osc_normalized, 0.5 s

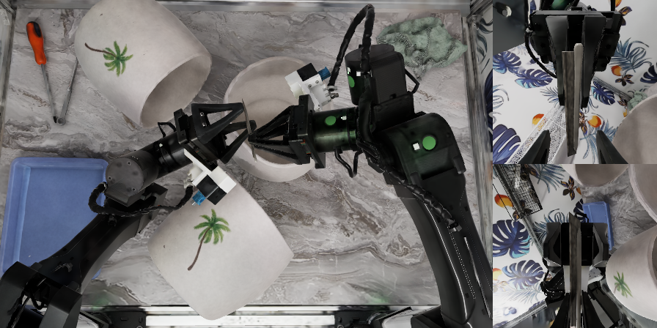R 335 -24 337, -2 91 -41, -29 -40 -87, 11. L 374 2 312, 36 -88 31, -29 -42 -86, 45. Camera 199 5 902, 17 -2 -98, 0 -100 2

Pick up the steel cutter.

[-0.003, -0.001, 0.001, 0.000, 0.000, 0.000, 1.00, 0.002, -0.017, 0.006, 0.008, -0.007, -0.003, 1.00]
